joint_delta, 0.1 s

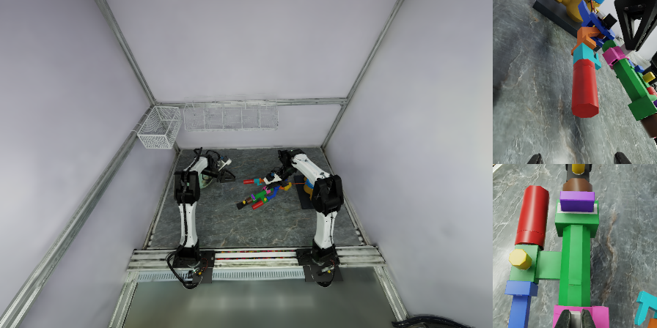R joints 16 117 101 -84 -47 -109, 311 -81 149, -32 67 -67, 87 48 7, 8. L joints -4 134 106 -79 71 70, 396 119 121, -17 -94 -29, -80 -4 60, 43. Camera -108 38 889, 62 0 -78, -2 -100 -1

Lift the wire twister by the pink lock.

R500500500500500500492 L484517494506540464501
